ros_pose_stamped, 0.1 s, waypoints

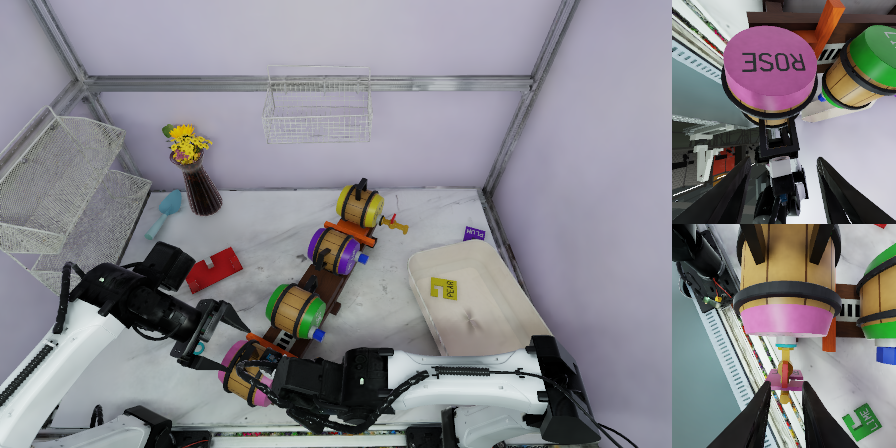R 65 7 153, 22 42 -88, 88 -47 0, 29. L 125 124 235, -16 -70 -70, 93 -35 15, 67. Camera -126 -55 884, 64 -1 -77, -2 -100 0
right_pose: {position: {x: 0.0648, y: 0.0071, z: 0.1533}, orientation: {x: -0.832, y: -0.499, z: -0.208, w: 0.125}}
right_gripper: {position: 0.0291}
left_pose: {position: {x: 0.1251, y: 0.1243, z: 0.2352}, orientation: {x: 0.773, y: 0.500, z: -0.278, w: 0.274}}
left_gripper: {position: 0.0673}

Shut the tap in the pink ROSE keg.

right_pose: {position: {x: 0.0679, y: 0.0165, z: 0.1438}, orientation: {x: -0.831, y: -0.498, z: -0.213, w: 0.128}}
right_gripper: {position: 0.0297}
left_pose: {position: {x: 0.1226, y: 0.1176, z: 0.2252}, orientation: {x: 0.781, y: 0.495, z: -0.294, w: 0.241}}
left_gripper: {position: 0.0678}
